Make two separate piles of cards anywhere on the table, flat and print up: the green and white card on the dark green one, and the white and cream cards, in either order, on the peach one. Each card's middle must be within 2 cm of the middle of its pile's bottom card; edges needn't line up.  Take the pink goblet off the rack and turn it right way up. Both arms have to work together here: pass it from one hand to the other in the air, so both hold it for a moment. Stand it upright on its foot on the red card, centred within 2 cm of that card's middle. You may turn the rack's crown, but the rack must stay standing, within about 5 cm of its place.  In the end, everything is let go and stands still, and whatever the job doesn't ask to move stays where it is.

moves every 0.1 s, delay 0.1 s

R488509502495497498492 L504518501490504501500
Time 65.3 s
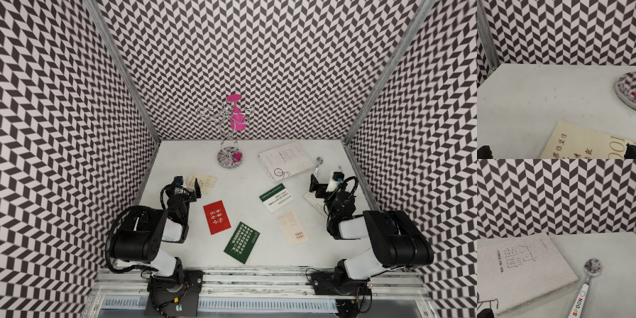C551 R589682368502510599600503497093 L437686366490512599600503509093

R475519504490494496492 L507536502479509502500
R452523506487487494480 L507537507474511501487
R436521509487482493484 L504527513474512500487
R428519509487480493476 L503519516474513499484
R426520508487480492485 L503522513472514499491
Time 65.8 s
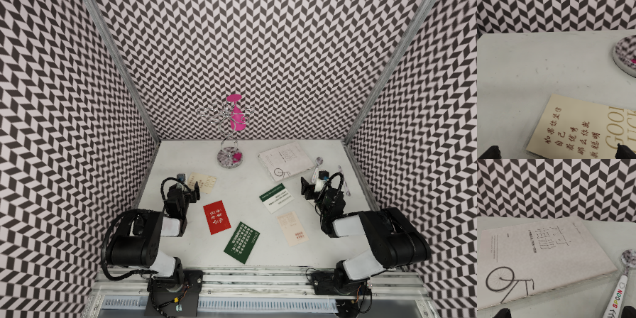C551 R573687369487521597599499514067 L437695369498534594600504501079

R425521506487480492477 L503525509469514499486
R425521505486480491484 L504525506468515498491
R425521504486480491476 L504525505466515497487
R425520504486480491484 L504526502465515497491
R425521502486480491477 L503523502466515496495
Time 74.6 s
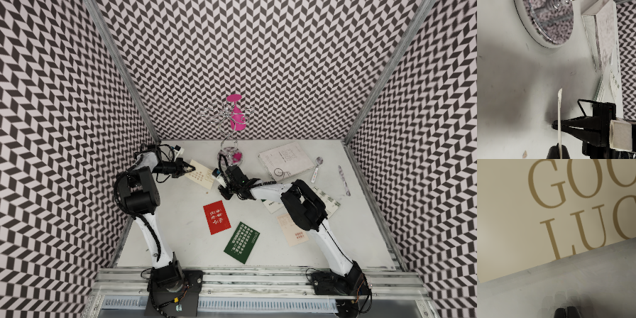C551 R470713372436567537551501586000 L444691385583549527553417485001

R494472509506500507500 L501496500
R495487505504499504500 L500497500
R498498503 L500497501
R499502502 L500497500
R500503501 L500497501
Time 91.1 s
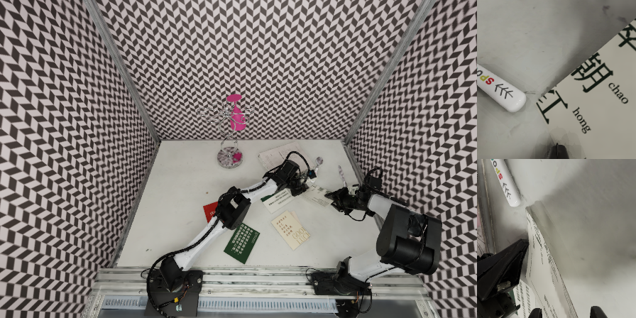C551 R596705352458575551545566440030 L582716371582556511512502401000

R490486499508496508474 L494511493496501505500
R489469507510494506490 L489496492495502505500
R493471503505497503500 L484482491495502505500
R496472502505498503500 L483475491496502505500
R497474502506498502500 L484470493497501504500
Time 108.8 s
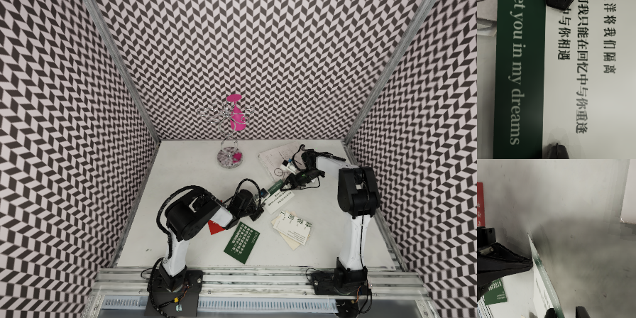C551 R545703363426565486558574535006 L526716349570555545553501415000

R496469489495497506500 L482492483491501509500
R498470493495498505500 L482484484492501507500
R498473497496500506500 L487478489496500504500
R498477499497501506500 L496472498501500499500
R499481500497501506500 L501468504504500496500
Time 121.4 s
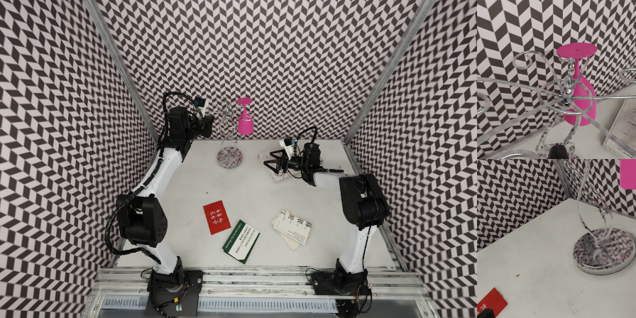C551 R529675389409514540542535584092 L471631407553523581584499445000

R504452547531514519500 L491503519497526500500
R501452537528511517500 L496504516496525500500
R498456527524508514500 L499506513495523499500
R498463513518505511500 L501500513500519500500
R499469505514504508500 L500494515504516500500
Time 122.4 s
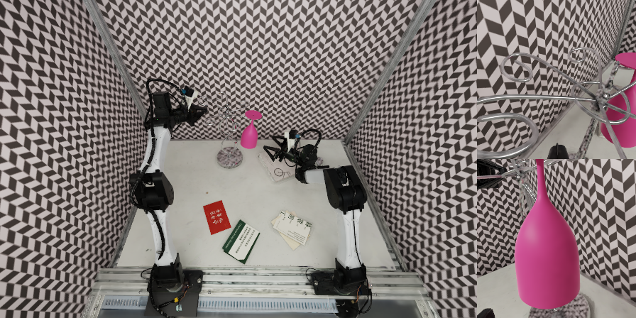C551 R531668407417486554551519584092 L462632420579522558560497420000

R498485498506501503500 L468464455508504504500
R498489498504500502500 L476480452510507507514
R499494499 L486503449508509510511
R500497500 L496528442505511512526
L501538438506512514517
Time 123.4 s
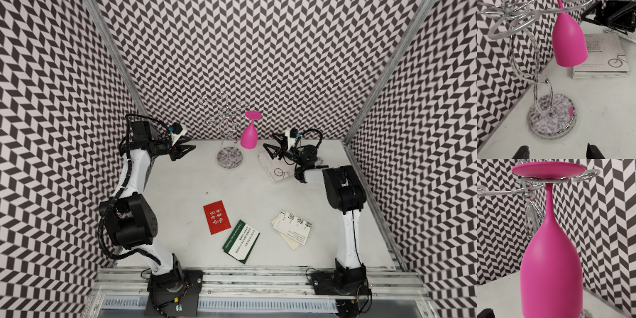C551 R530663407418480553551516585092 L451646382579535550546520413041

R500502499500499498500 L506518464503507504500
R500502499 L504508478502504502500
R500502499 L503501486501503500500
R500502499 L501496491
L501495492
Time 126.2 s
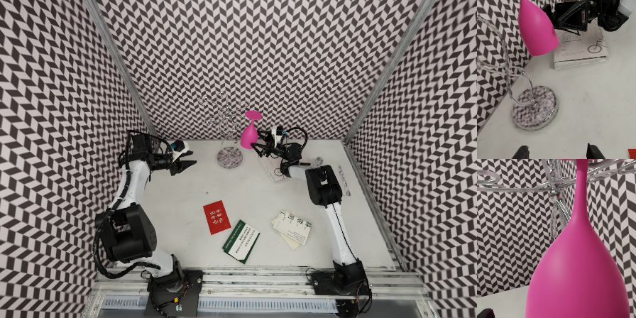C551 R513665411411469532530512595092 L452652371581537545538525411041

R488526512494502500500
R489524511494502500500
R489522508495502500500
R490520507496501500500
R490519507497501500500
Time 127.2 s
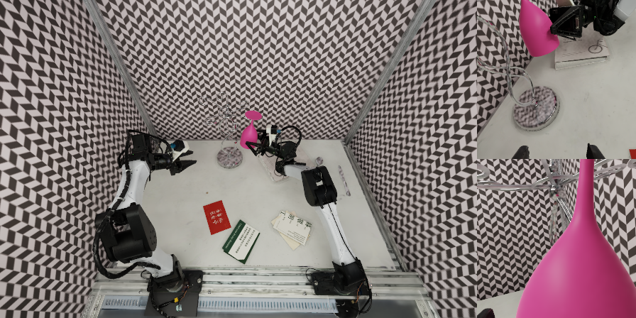C551 R508665413410469532529512595092 L452652371581537546538526411041

R497523506495502500500
R497522506495502500500
R497520505496501499500
R498513503
R499503502
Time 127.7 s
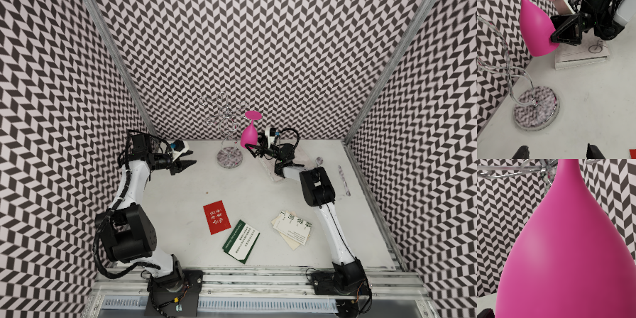C551 R507671414411471534530516594092 L452652371581537546538526411041

R500496501
R501496500
hold
hold
hold
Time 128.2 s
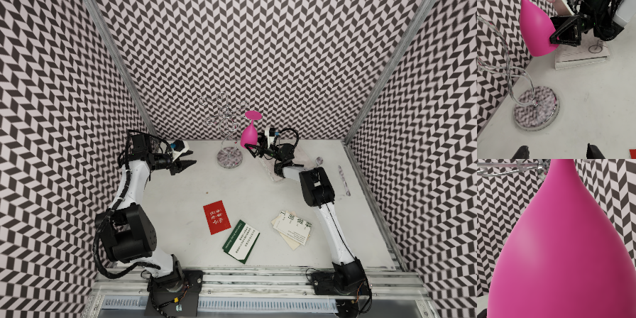C551 R507671414411471534531515594092 L452652371581537546538526411041

R500500499500500500478
R500500499500500500478
R500500499500500500487
R500500499500500500491
R500500499500500500492
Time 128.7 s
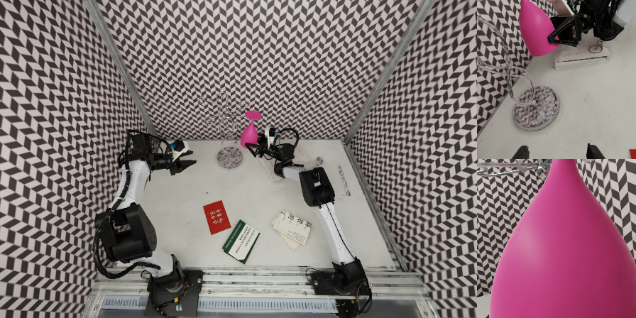C551 R507671414411471534531515594079 L452652371581537546538526411041

R500500499500500500492
R501497500
R502493500
R503491500
R503487500
R503487499
R503486498
R502486498
R502485497
R500485496
R499485495
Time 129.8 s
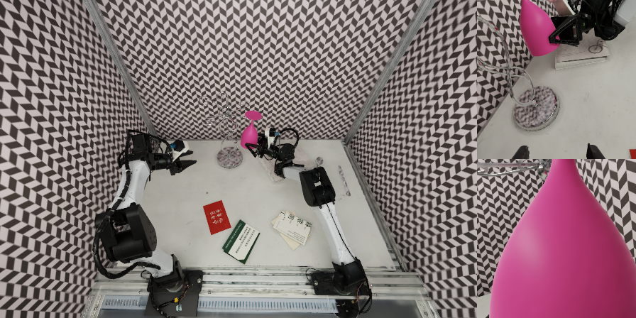C551 R507671414411471535531516594079 L452652371581537546538526411041

R498486493
R496486492
R494486490
R493486489
R490486487
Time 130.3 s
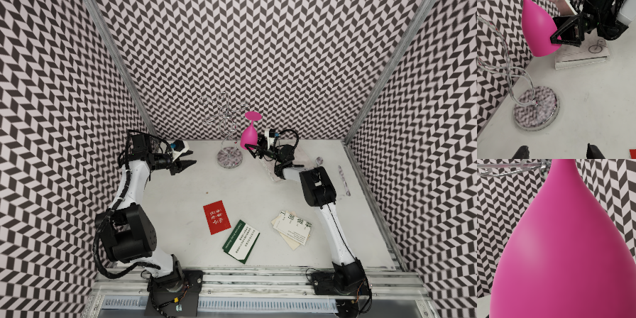C551 R507670412411471536532517593079 L452652371581537546538526411041

R488486486
R489486487502498500490
R488486488502497500490
R487486488502497500490
R486486488501497500490
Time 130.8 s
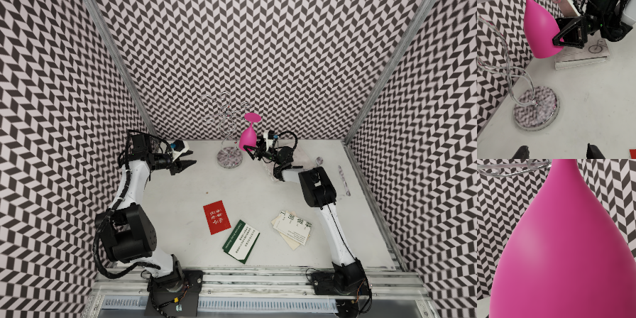C551 R505670410412470537534517593079 L452652371581537546538526411041

R487486489501497499490
R486486490501497499490
R485485492501497499490
R487486493500497499490
R490486494500497499490
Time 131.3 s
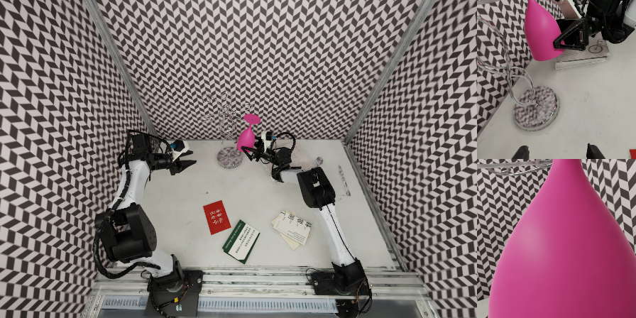C551 R502670409412470537534516593079 L452652371581537546538526411041

R491486495500497499490
R492486495499497499490
R493486495499497500490
R493486496499497500490
R493487495500497500490
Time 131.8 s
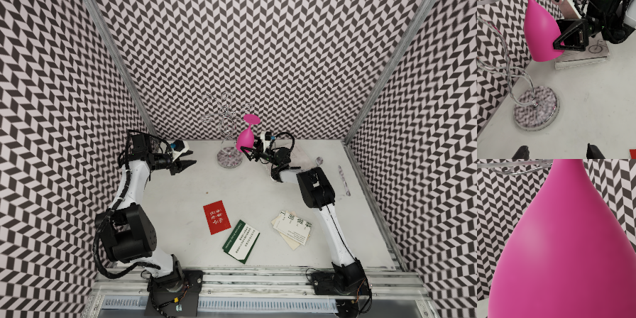C551 R502670408412470537534516593079 L452652371581537546538526411041

R495488496
R498489497
R502490499
R505490501503501501490
R506491502503501501490
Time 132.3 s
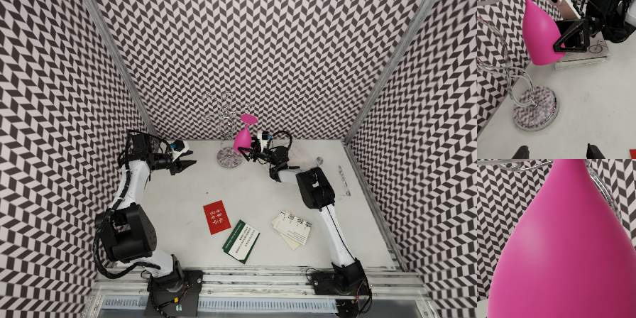C551 R498669407410473534530518594079 L452652371581537546538526411041

R506491502503501502490
R504493501503501501490
R503495501
R503498501
R502498501
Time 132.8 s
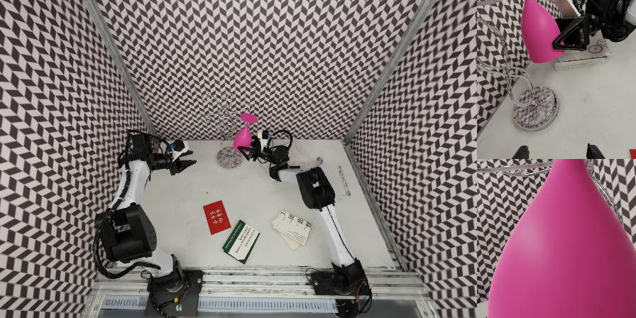C551 R498667406410472534530517594079 L452652371581537546538526411041

R502498501
R502499501
R502500501
R502500501
hold
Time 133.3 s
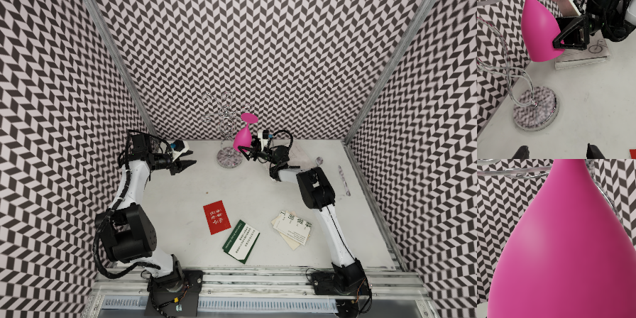C551 R498667406410471533530516594079 L452652371581537546538526411041

hold
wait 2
R501501497
R502501494
R499502492
R496504492
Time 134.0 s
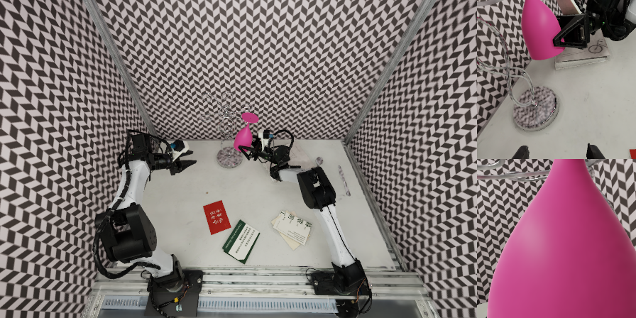C551 R499666406410471533530515594079 L452652371581537546538526411041

R492505494
R490507494
R489508495
R487508494
R484508494
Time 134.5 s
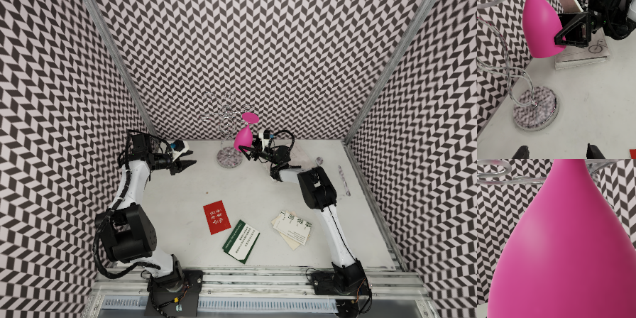C551 R499665405411470534531514594079 L452652371581537546538526411041

R484508495
R487508497
R487508499497500500490
R487509502497500500490
R488509502496501500490
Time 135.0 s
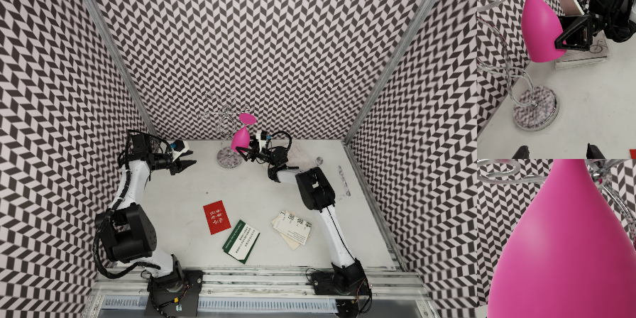C551 R496664404411469533530513594079 L452652371581537546538526411041

R489511502496500499490
R490518501495500498490
R491517502495500498490
R492517501495500499490
R492516501495500499490
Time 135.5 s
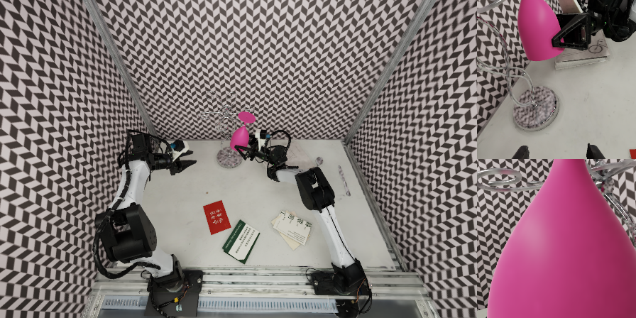C551 R495663404411468533531512594079 L452652371581537546538526411041

R493515501496500499490
R495515501496500499490
R497514502497500499490
R499513503
R500511502
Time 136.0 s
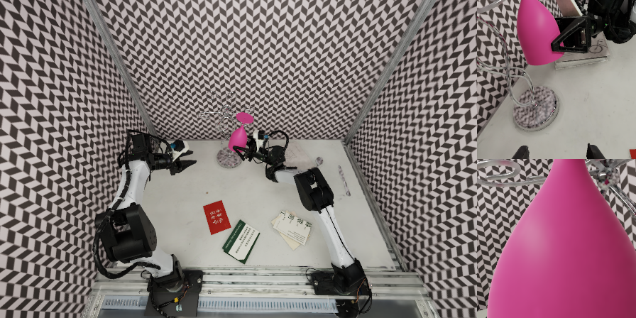C551 R493664404411469534531514594079 L452652371581537546538526411041

R500508501
R501502500
hold
hold
R500503503502499494490
R499507507503498488490
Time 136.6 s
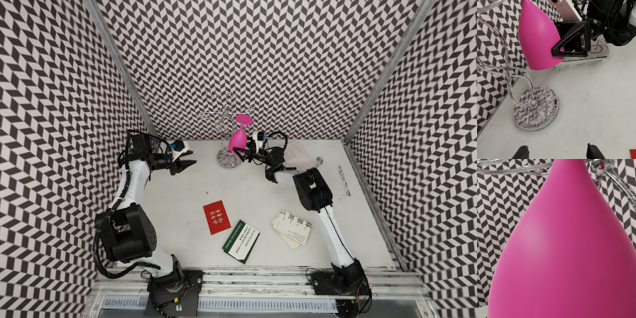C551 R493667404411471534531516594079 L452652371581537546538526411041

R498507510504498486490
R497504510504497487490
R501502512504498489490
R503502512503498491490
R503504510502498493490
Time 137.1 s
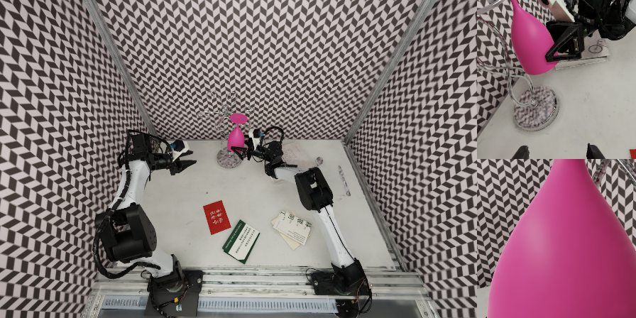C551 R491667408407480532531508595079 L452652371581537546538526411041

R502502511503498495490
R502500512503499497490
R502499509503499498490
R504500505
R504501502
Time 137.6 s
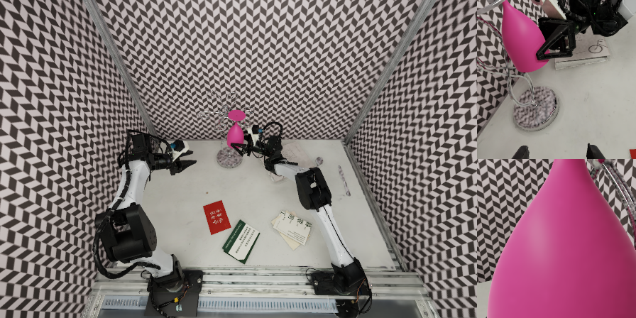C551 R490666411407482531531504595079 L452652371581537546538526411041

R504502501
R504501501
R504501501
R504501501
R503501500
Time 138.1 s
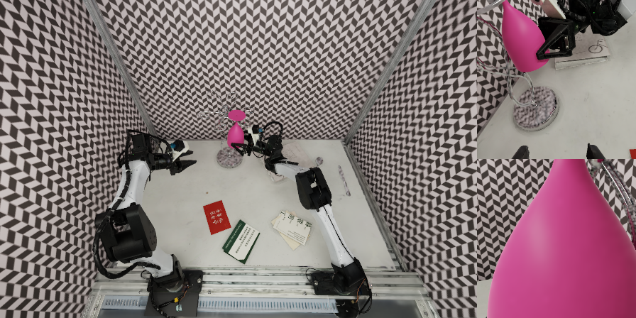C551 R491666412406483531531503595079 L452652371581537546538526411041

hold
hold
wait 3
R502503504499499499490
R505506508500499497490
R507505511501499497490
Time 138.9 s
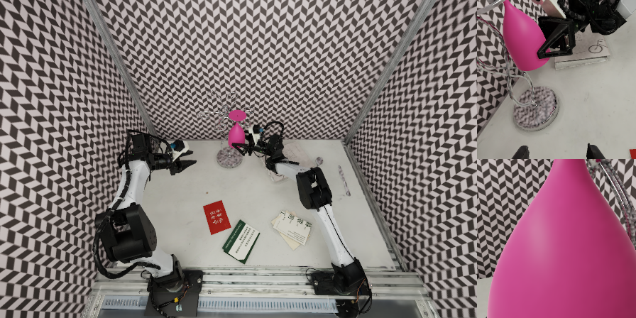C551 R491667412406483529530502596079 L452652371581537546538526411042

R511502514
R513500513502500499490
R513498511
R514496506503499500490
R516494503503499500490
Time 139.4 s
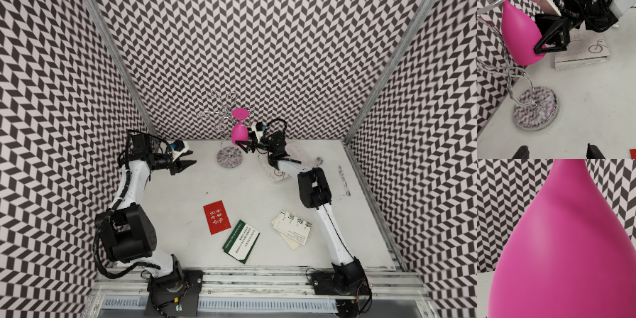C551 R496667417406484529529499596079 L452652371581537546538526411042

R517493500
R518492497502499501490
R515492495
R513490495
R511485495500499502490
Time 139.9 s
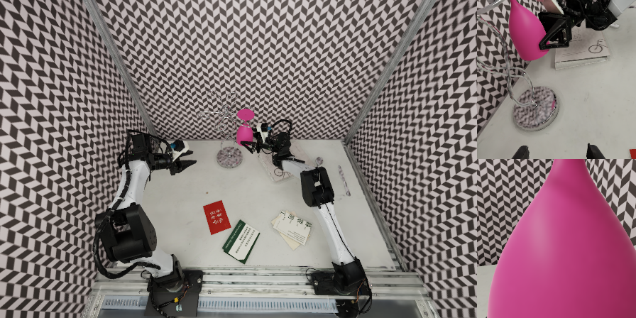C551 R501669418405484528529497596079 L452652371581537546538526411042

R512486496
R513486497498501501490
R514487498
R513487499497501500490
R509486499
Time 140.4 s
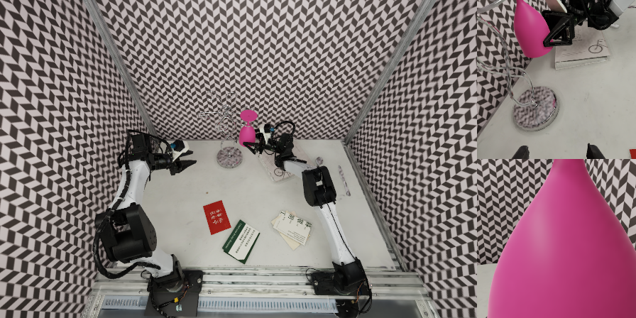C551 R505670417405484528529497596079 L452652371581537546538526411042

R506486498
R504485498
R503485497
R502485497
R502485497
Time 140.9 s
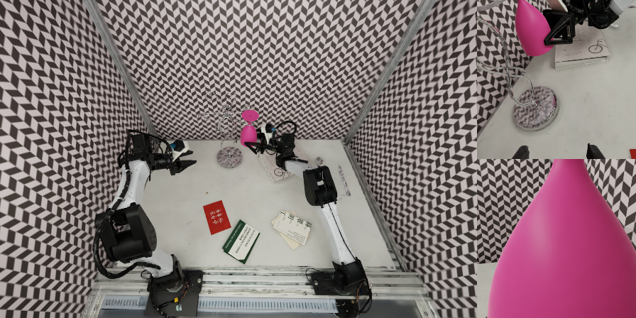C551 R506670417406484529530497595079 L452652371581537546538526411042

R502485498
R502486499
R502488499
R501492499
R500497500
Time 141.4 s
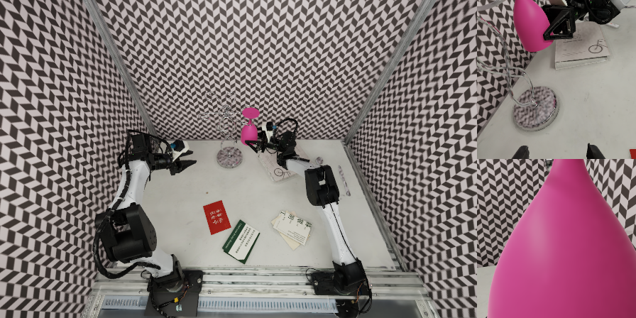C551 R507667417406485529530500596079 L452652371581537546538526411042

hold
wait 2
R512498499502499501490
R525495498503497501490
R538495496503497501490
R546495494503498501490
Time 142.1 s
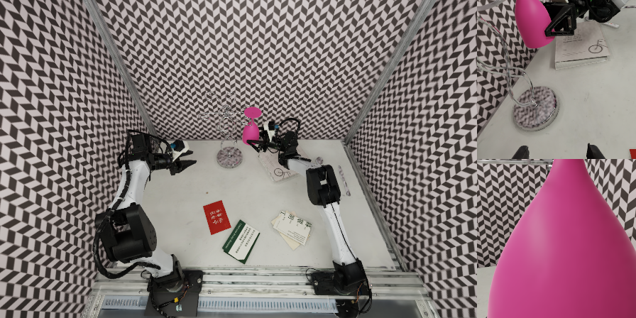C551 R510666417405484528528499596079 L452652371581537546538526411042

R551492495501503503490
R551486495499507506490
R529482493494508512490
R509479492490509518490
R496482490484511525490
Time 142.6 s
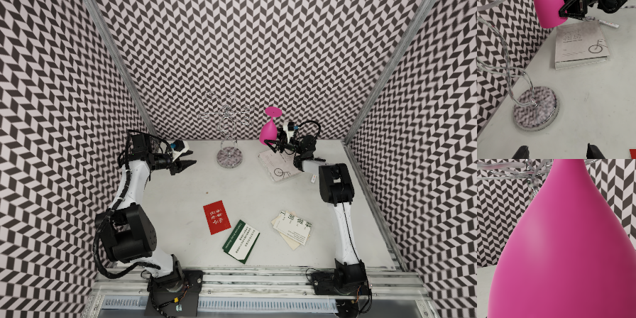C551 R530666416409481536535507593079 L452652371581537546538526411042

R490487488479511529490
R487488486477512532490
R490485487477513534490
R490484487478515536490
R490484487478516537490
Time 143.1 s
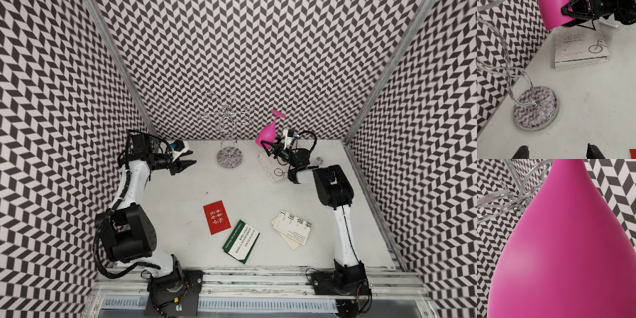C551 R525667410422470555539547579079 L452652371581537546538526411042

R485488486478516537490
R481492485478516536490
R475497483477516535490
R472502481475517534490
R467501477475516534490
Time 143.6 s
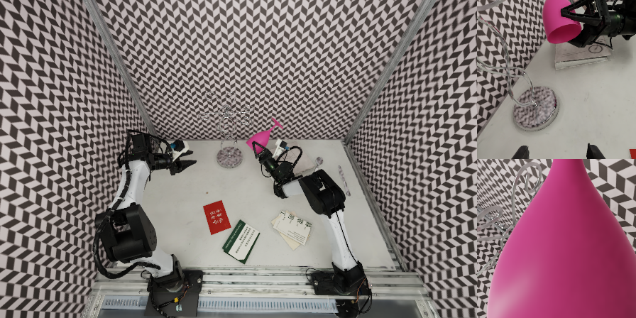C551 R513667402446466577524581553079 L452652371581537546538526411042

R464501475475515534490
R460502473475514533490
R458504472475513533490
R453499471477512532490
R449496469479510532490
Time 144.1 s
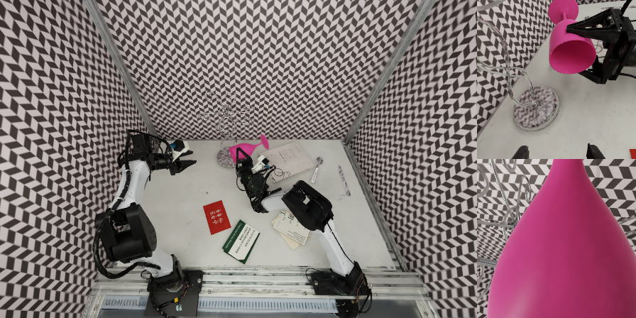C551 R492666389469475592492597524079 L452652371581537546538526411042

R450495469482508528490
R452499470484506524490
R462508476488504516490
R469515482490503510490
R480526492492502502490
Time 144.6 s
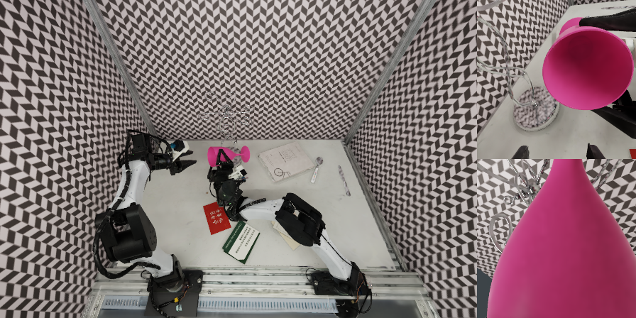C551 R473653375481478596455589511079 L452652371581537546538526411042

R487531498494502497490
R492530501496501495490
R491527501497500494490
R491525501497500494490
R491525500497500494490
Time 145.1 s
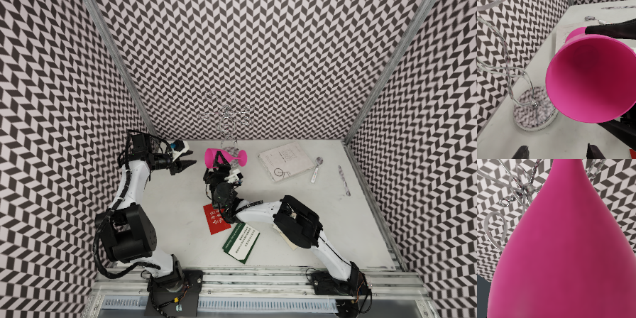C551 R471654374484481597451587509079 L452652371581537546538526411042

R492522500498500495490
R494513499499499496490
R496503498
R497495498
R498494498
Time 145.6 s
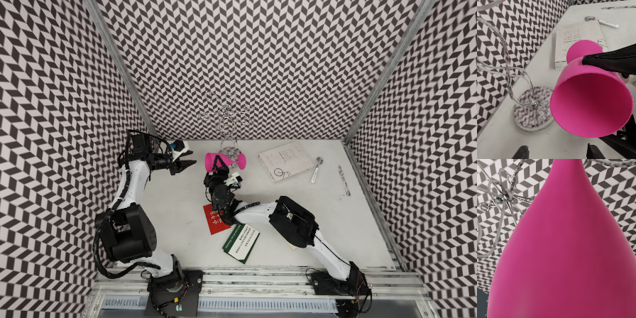C551 R470662375484485598456590506079 L452652371581537546538526411042

R498494498
R499496499
R500497499
R500497500
R500497500
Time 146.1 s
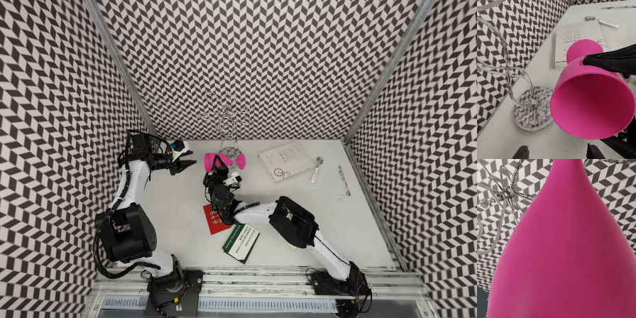C551 R469661374483485597457590507079 L452652371581537546538526411042

R500497500
R500497500
R501497500
R501497500
R501497500
R501498500
R501497500
R501498500 L510505507497504500500
R501498500 L519510514495508501500
R501498500 L523511522495508501500
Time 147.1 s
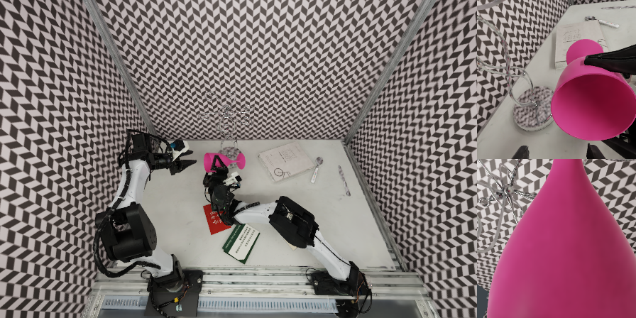C551 R469661374483484597457590507079 L452652372581538545538525411042

L524511521496507501500
L518506515498504501500
L515504511
L515504508
L514505507499500500500
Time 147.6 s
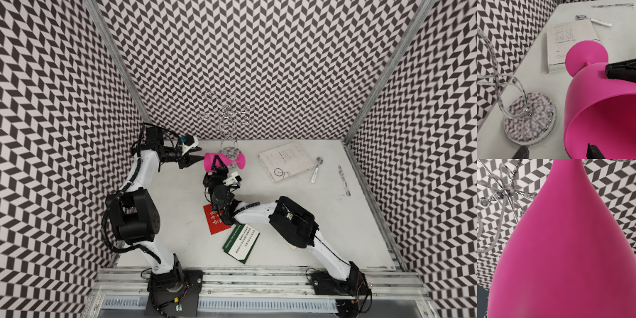C551 R469661374483484597456590507079 L459656379584540537530522407042

L513507505
L511510503497500499500
L511512501496501499500
L511513500496501499500
L511512499496501500500
